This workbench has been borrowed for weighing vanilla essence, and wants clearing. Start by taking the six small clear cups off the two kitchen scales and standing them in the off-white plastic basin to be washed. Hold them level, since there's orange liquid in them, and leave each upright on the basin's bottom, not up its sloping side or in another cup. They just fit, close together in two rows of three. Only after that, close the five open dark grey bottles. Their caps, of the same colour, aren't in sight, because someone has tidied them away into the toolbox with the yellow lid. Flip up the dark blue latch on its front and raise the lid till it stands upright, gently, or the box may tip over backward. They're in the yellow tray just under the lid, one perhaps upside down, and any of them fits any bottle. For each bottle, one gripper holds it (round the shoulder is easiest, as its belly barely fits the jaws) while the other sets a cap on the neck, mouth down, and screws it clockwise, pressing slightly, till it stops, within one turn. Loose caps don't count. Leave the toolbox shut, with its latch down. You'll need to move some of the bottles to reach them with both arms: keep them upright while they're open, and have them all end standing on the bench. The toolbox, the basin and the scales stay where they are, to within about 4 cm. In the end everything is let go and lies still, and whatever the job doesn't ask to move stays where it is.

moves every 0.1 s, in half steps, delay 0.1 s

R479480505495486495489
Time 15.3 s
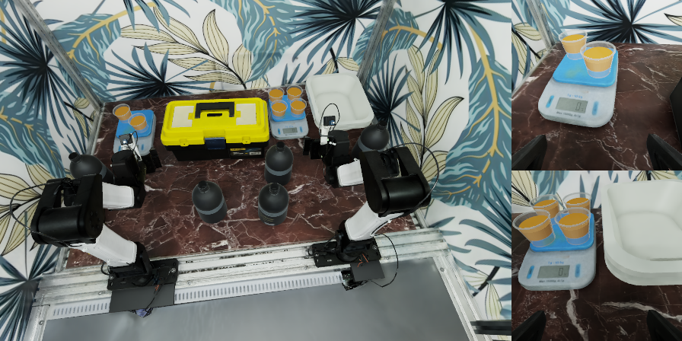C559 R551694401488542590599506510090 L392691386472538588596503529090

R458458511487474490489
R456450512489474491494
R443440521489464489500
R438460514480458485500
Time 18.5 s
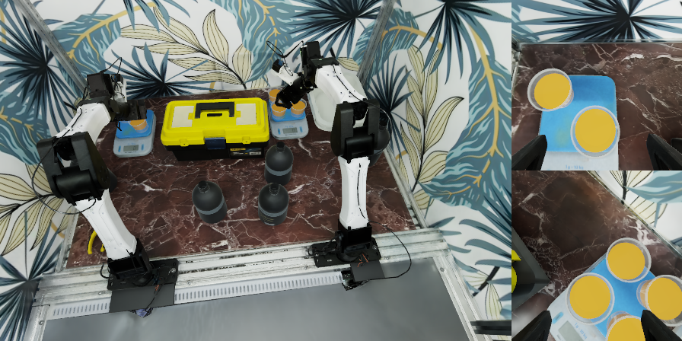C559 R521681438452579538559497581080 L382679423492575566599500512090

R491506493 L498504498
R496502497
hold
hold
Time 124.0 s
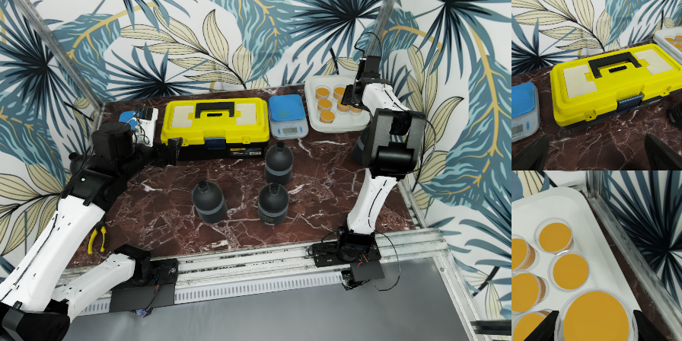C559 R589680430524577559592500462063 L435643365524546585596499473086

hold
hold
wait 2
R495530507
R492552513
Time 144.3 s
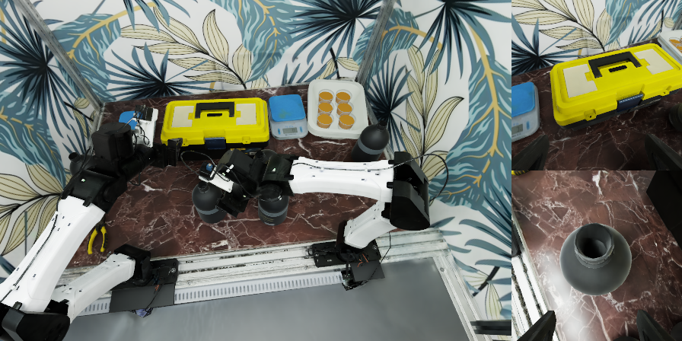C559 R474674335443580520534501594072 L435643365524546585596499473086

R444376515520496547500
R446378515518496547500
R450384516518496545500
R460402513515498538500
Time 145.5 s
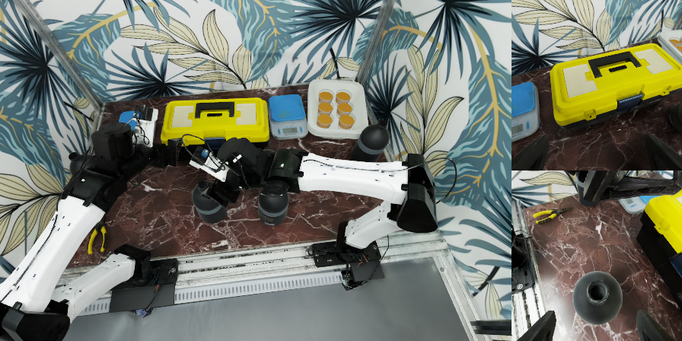C559 R466657337427564525532500595072 L435643365524546585596499473086

R502510500
R502508500
R502508500
R502508500
R502508500
R502508498
R502506498
R502506498
R502506500
R491522507498502498494
R480536512498502498494
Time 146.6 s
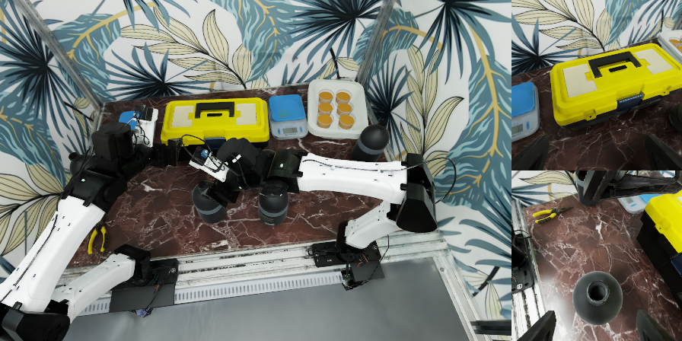C559 R466658337427564525532500595069 L435643365524546585596499473086

R474542515498502498492
R480530514500502500495
R482518512
R482510512501502506500
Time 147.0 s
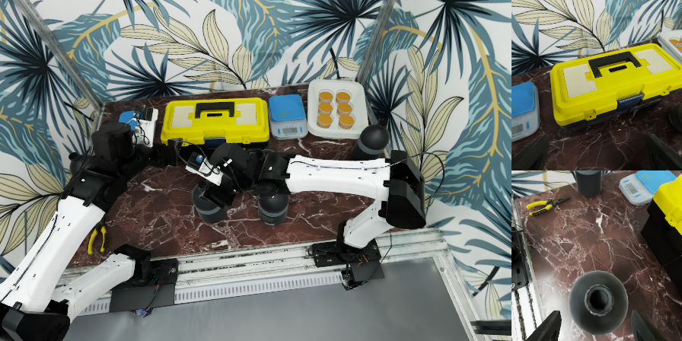C559 R463665337430567524532499595062 L435643365524546585596499473086

R482512512
R484516512
R487514510
R487512510
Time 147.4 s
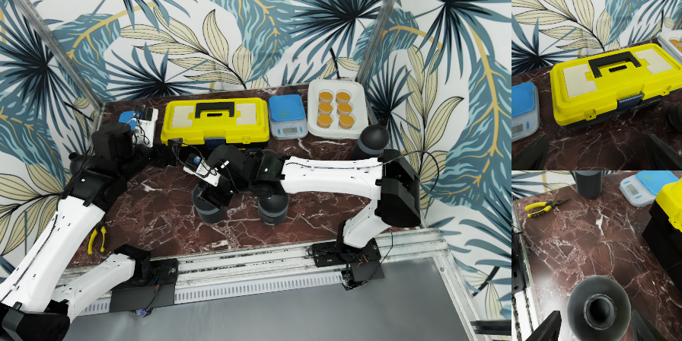C559 R461667338429566524532499595062 L435643365524546585596499473086

R487512510
R489512511
R491508509
R495504507
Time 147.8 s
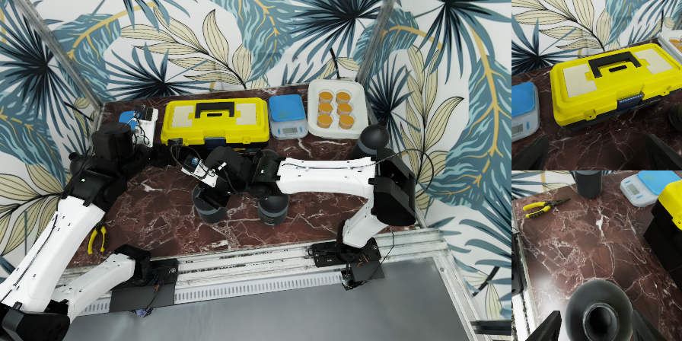C559 R459669339429566524532499595062 L435643365524546585596499473086

R497500508
R499500506
R499500506
R499502506
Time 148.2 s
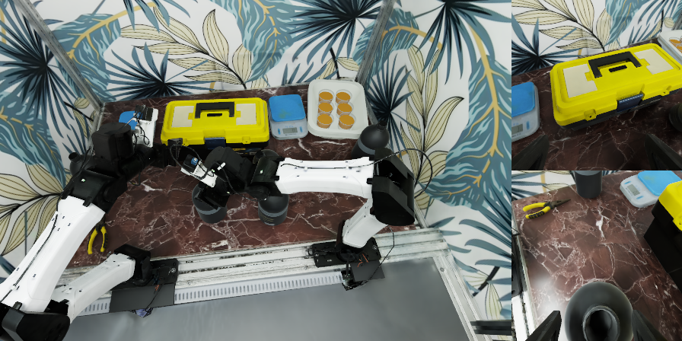C559 R458669339429566524532499595062 L435643365524546585596499473086

R499502506
R499502504
R500500502
hold
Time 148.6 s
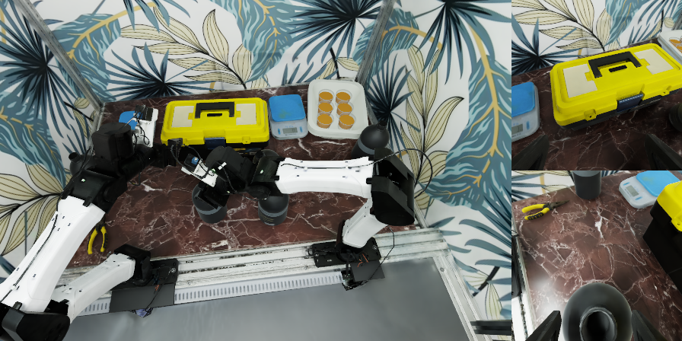C559 R458669339428565525532500595062 L435643365524546585596499473086

hold
hold
R502502500500500500460
R502500500500500500460
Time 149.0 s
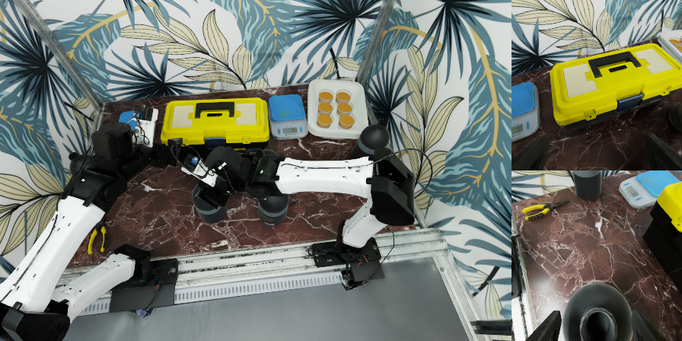C559 R458669339428565525532500595043 L435643365524546585596499473086

R500500500500500500465
R500498498500498500483
R500498498500498500483
R500498498500498500483
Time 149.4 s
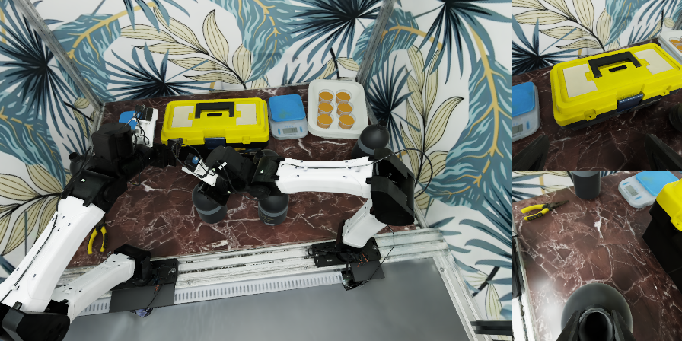C559 R459669340428565525533500595025 L435643365524546585596499473086

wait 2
R499452496
R499406496
R499408496
R494414503503500508490
R483422508508502519490
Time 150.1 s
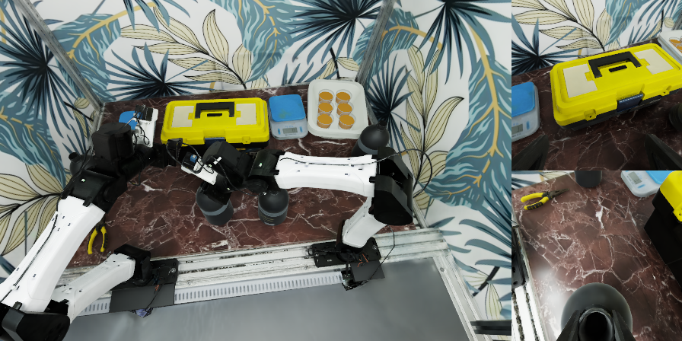C559 R462668338435573521532500595025 L435643365524546585596499473086

R476420511509502523490
R470414512511502528490
R470414512511502528490
R470418512509502525490
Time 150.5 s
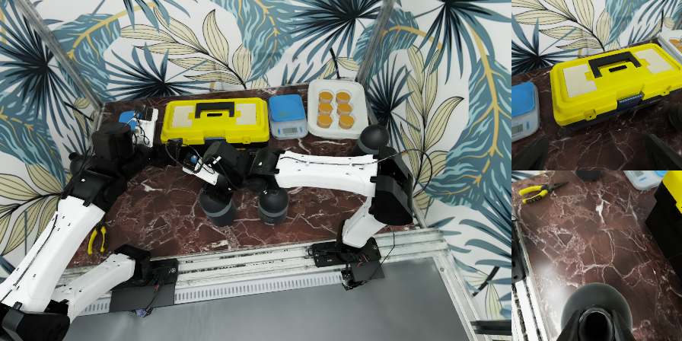C559 R462667338436574521532500595025 L435643365524546585596499473086

R474428511509502523490
R483446508508502519490
R491466505504500513490
R498480502503500508490
